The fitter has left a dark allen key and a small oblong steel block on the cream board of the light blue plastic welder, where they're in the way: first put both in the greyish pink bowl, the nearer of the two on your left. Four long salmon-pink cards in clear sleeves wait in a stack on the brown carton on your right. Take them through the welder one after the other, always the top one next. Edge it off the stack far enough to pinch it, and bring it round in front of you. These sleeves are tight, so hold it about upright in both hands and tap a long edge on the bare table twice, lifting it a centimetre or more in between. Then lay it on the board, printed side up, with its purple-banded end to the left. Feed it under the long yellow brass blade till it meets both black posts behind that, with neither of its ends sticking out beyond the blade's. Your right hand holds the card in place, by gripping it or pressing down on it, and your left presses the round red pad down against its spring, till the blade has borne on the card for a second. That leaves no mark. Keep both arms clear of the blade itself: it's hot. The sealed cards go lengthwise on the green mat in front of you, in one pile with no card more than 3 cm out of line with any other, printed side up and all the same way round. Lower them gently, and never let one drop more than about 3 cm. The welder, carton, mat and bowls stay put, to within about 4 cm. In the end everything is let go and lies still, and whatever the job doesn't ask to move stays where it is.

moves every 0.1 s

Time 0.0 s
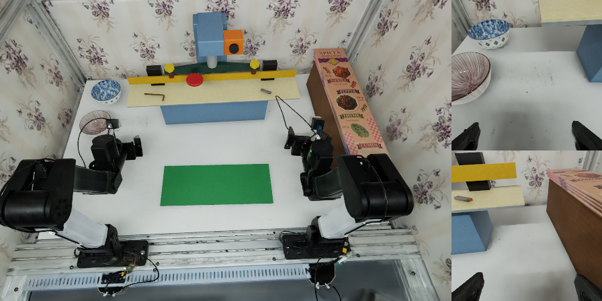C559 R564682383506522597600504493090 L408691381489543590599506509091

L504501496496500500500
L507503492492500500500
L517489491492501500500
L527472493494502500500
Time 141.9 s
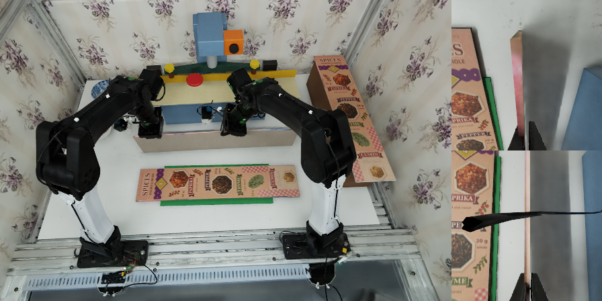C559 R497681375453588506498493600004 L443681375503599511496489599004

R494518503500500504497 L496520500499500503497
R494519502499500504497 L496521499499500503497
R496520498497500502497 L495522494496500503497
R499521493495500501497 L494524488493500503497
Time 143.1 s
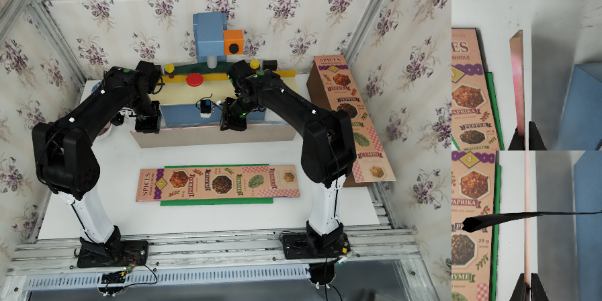C559 R497675376452588507498491600004 L443675376503599511496489599004

R494519500499501504497 L496523500
R495521500499501504498 L496525499
R494519501500501504498 L496521500
R494517502500500504498 L495519501500500503497
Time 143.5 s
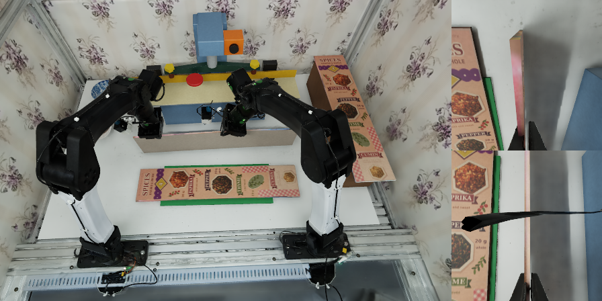C559 R497682375453588506498492600004 L443682375504599511496490599004

R494517502499500504497 L494518500500500504497
R495519501499500504497 L494521499499500504497
R497521497497500502498 L494522494497500504497
R499522493494501501498 L493524489494500504497
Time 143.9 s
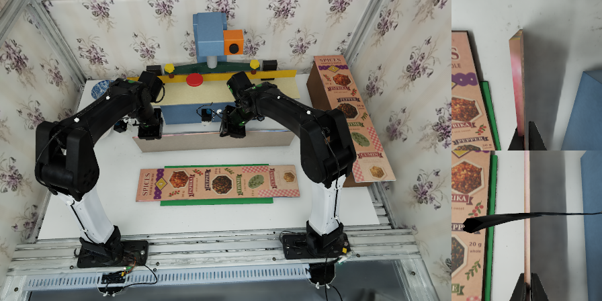C559 R496684376451587508498490599004 L442683375503599513496487599004

R502506490493501499497 L493510486492500504497
R504493487491501499498 L493497484491500504497
R503482489492501499498 L494486486492500504497
R501472492494501500498 L494476489493500504497
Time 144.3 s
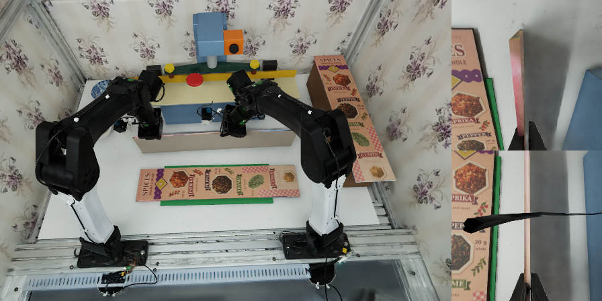C559 R497681375452587506498492600004 L443681374504599510496490599004

R499473497497501501497 L493476495497500504497
R497478499498501502498 L494481498499500504497
R498488498498501502497 L495491497499500504537
R498492498498501502497 L495496496499500504537
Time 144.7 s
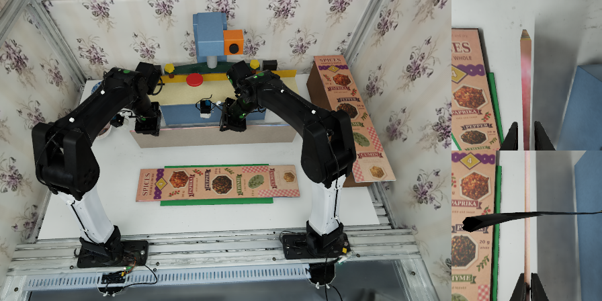C559 R496675376452587506499492600004 L443675375503599510495490599015

R498496497 L495498496498500504524
R499499495 L496497498499500503500
R500500495 L497497499
R500500495 L497497500
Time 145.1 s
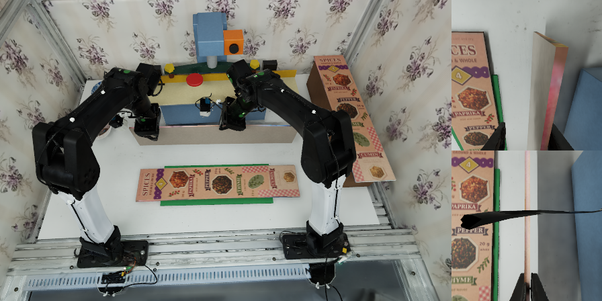C559 R496674376451587507501493600004 L442676374502600508496492600039

R500500495 L498496501
R500500496 L499497502
R501500496 L500498501
R501501497
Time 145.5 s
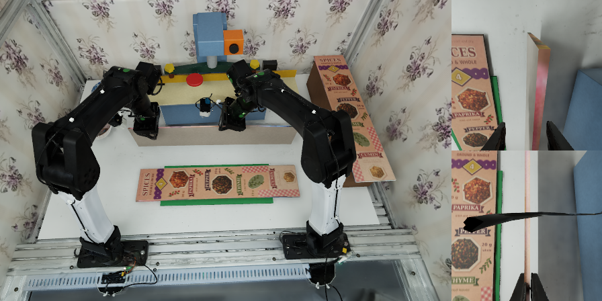C559 R496674375450587505500494600004 L441675374500600509496491600039

R501500498
hold
hold
hold
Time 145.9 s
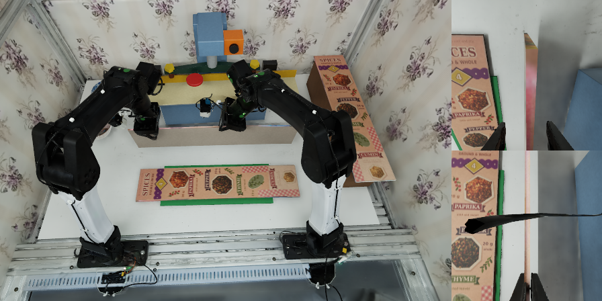C559 R496674375450587505499494600004 L441675374500600509496491600039

hold
L498483499504500501500
L496467498508499502500
R499494506508501501497 L501441504518500501500
R498487513516501502497 L505419510528502500500
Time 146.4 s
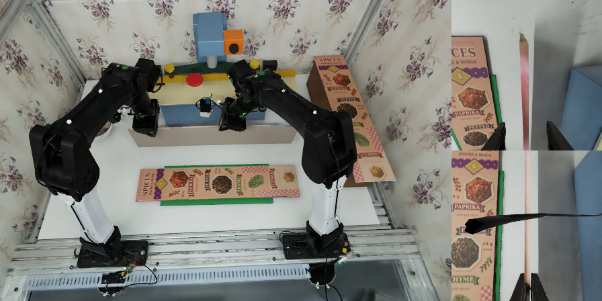C559 R496673375450586507499492600004 L442668375498599515497485599039

R498473513528502502497 L516405522536504498500
R498462513537502502497 L524403530540506497500
R499450508545503502497 L537424542537508496495
R498441505550503503497 L546444552534509496495
